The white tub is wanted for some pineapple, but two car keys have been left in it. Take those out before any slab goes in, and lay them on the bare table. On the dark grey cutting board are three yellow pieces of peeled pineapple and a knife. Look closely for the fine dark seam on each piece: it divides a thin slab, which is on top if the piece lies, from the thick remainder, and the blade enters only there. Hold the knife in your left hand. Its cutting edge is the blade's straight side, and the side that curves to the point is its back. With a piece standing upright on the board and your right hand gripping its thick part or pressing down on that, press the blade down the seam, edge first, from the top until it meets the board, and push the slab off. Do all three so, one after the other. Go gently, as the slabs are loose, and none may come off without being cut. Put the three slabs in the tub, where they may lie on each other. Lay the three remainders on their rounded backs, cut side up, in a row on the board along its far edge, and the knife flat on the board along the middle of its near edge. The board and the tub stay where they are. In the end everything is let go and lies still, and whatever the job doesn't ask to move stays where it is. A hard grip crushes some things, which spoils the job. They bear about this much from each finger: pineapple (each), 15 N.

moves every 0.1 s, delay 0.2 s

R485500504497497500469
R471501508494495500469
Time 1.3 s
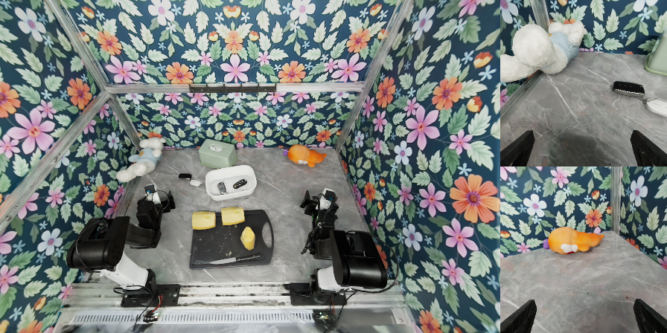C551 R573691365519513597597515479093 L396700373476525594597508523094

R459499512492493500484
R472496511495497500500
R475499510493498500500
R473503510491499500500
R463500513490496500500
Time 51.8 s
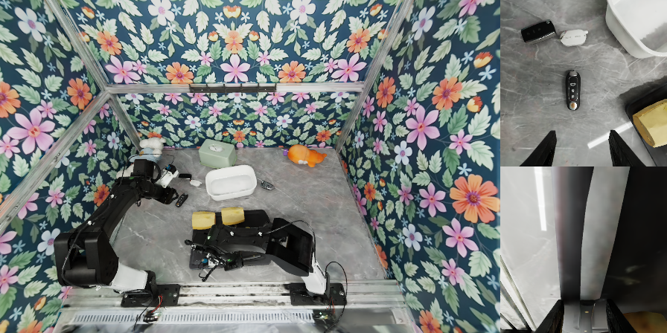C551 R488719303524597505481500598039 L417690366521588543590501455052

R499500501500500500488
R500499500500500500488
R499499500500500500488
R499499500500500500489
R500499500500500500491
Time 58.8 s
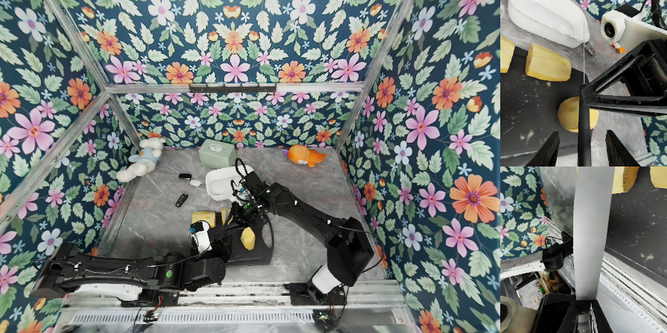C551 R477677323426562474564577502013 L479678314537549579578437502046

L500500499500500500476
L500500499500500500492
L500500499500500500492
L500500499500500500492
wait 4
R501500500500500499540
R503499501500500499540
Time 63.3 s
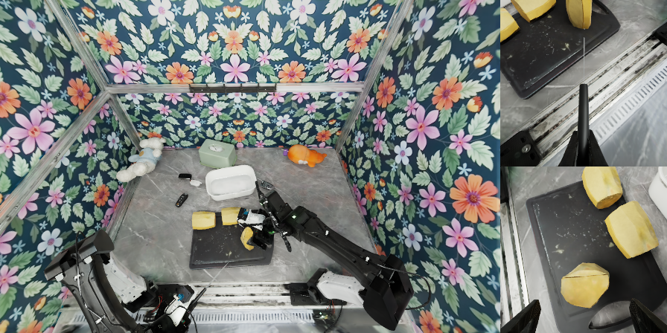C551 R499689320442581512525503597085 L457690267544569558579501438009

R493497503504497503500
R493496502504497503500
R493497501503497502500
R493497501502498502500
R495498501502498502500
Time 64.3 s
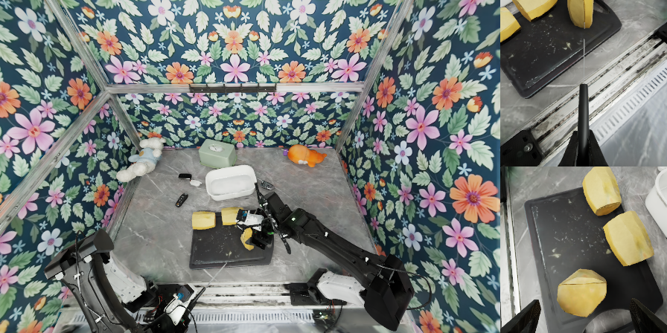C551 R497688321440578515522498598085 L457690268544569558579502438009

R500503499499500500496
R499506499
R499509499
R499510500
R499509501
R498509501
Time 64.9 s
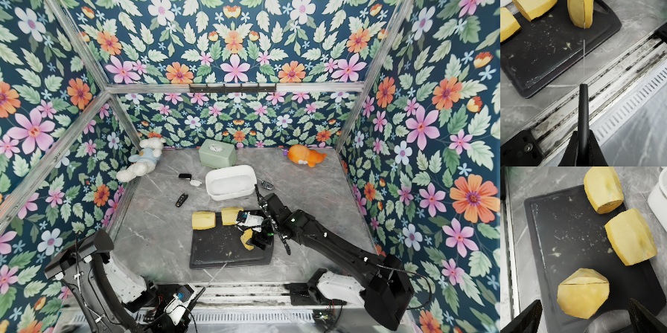C551 R498690320440579515522499598082 L457690268544569558579502438009

R498510502
R498511501
R498510501
R498510501
R498510502
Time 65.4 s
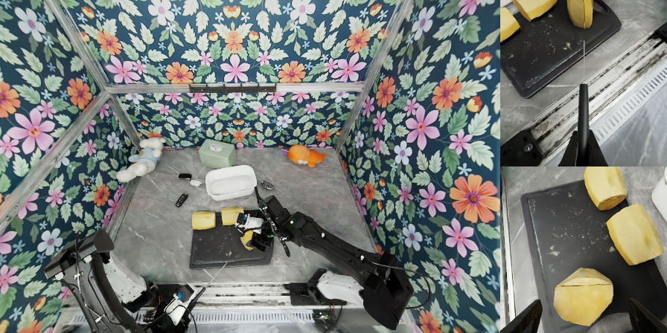C551 R498694320440578515522499598082 L457690267544569558579502438009

R498510502
R498509501
R499509501
R499510501
R499511501
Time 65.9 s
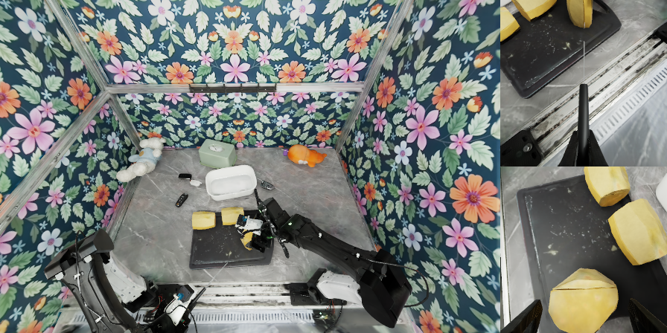C551 R497697320440578515521498598082 L457690267544569558579501438009

R499511501
R499510502
R499510502
R499510502
R499511501
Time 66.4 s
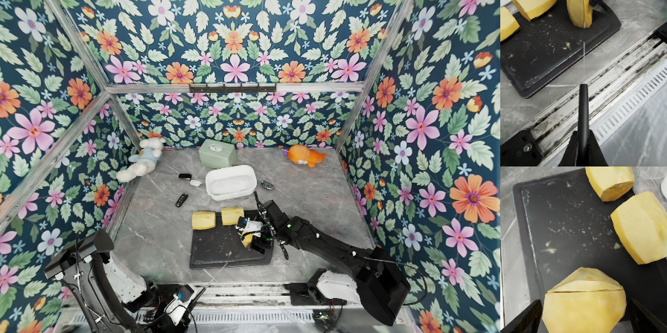C551 R497701320440578514521498598082 L457690267544569558579501438009

R499510502
R499510502
R499509502
R499506501
R499504501
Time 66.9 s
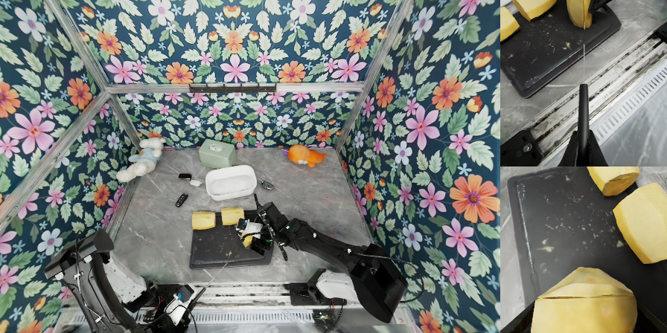C551 R497705320440578514521499598082 L457690267544569558579501438009

R499502502
R499502501
R500503500
R500503500
R500502500
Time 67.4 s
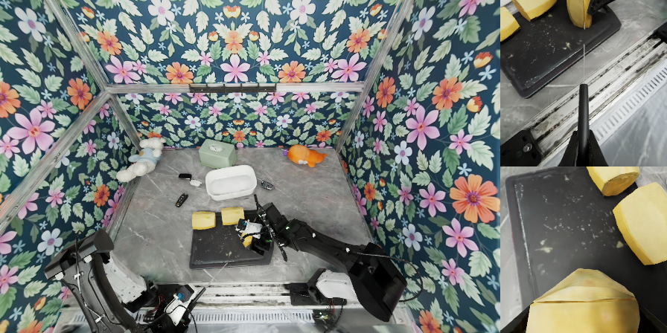C551 R497705321439578515521498598082 L457690267544569558579501438009

hold
hold
R500500500499500500495
R500500500499500500495
R500500500499500500495
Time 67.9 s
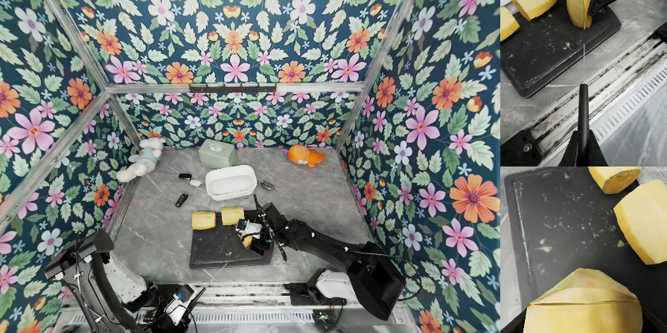C551 R497706321440578514521499598081 L457690267544569558579501438009

R500499500500500500495
R500499500500500500495
R500499500500500500495
R500499500500500500495
R500499500500500500495
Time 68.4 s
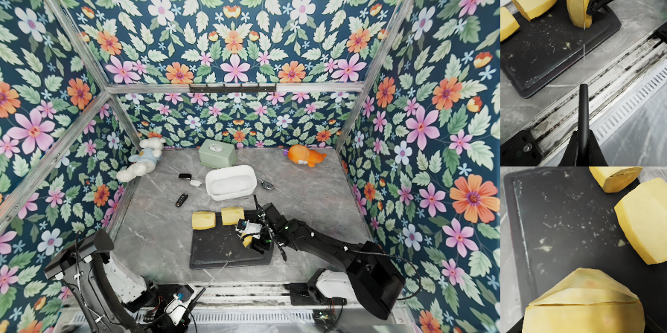C551 R497706321440579514521499598071 L457690267544569558579501438009

R500499500500500500495
R500499500500500500495
R500499500500500500495
R500499500500500500495
hold
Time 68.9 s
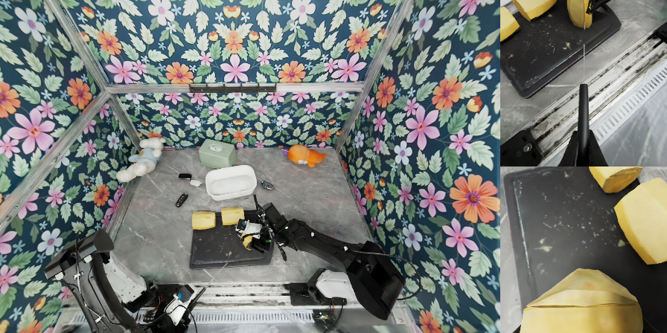C551 R497706321440579514521499598064 L457690267544569558579501438009

hold
R500499500500500500508
R500494500
R500489500
R499485486
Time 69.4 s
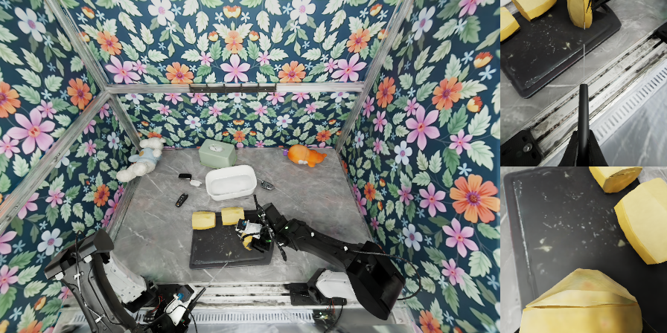C551 R497706321440579514521499598064 L457690267544569558579501438009

R498481473500501501500
R496480473502501503500
R492491482502502503500 L512499506500493499492
R490507491502504502500 L523498513501486498492
R492513498502504501500 L533496517501480496492
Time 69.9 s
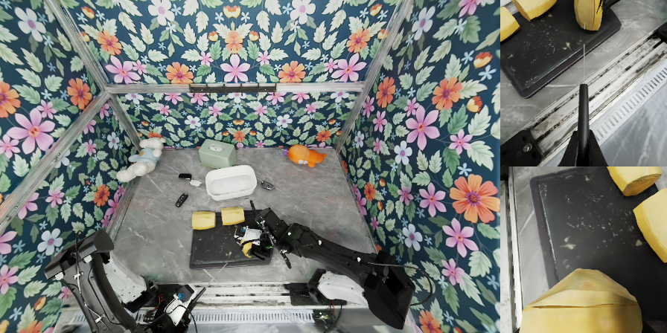C551 R497701312440579511519501598064 L457690268544569558579502438009

R493509504503504503500 L538493514499479494492
R494500511505504505500 L538492512499481493492
R496500511505503504500 L533493511499483493492
R498501510505502504500 L527494509499486494492
R498501509505502503500 L518494505499491494492
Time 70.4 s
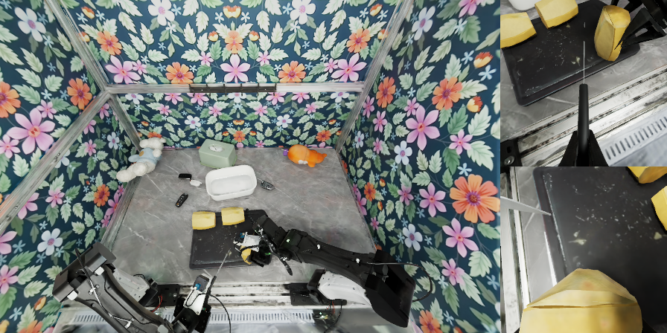C551 R496706308442581509521503598064 L469690276526566571593503463009

R499501508505502503500 L516494504499492494492
R500502507504502502500 L514494504499492495492
R501502507504502502500 L515495505499492496492
R501503507504502502500 L513495505499492496492
R502503507504502502500 L511495505499493497492
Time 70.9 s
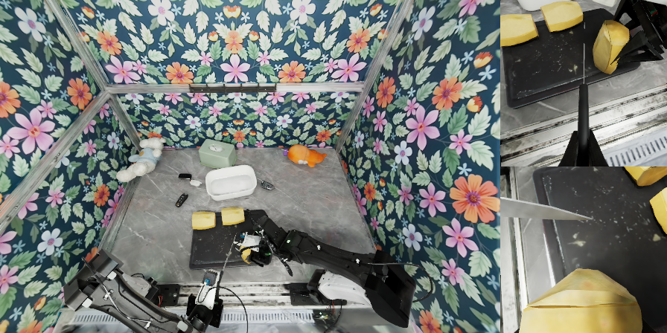C551 R496706308441580510521503598064 L474689278521565573596500473009

R502504507504502501500 L511495504500493497492
R503504507503502501500 L510495505500493497492
R503504507503502501500 L508495505500494498492
R503504507503502501500 L504495504500496498492
R503504507504502500500 L502495502
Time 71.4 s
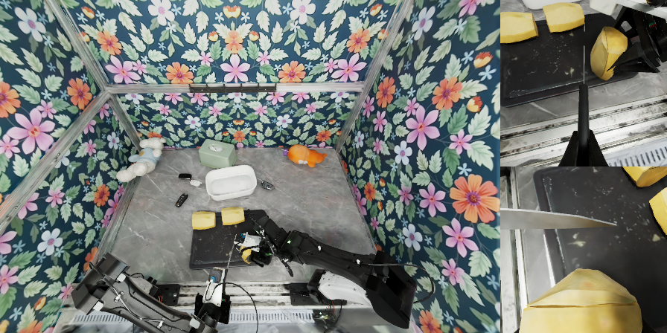C551 R496706308440579510521503598064 L478689279517565574598497480009

R503504507504502500500 L501495501
R503504507504502500500 L501495501
R502504507503502500500 L501496501
R502504506503501499500 L501496501
R502504505503501498500 L501498501
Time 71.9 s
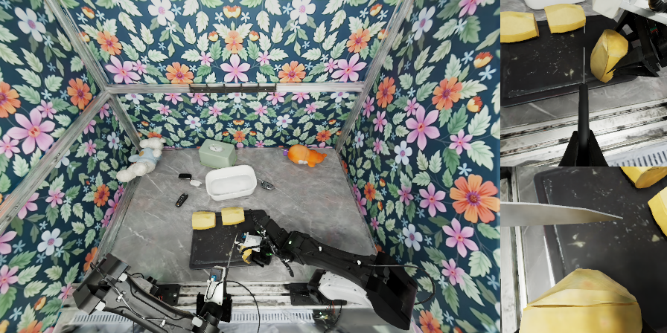C551 R496706308438578511521503598064 L479689280516565574598496482009

R502504505503501498500
R502504505502501498500
R502504505
R503504504
R504504503
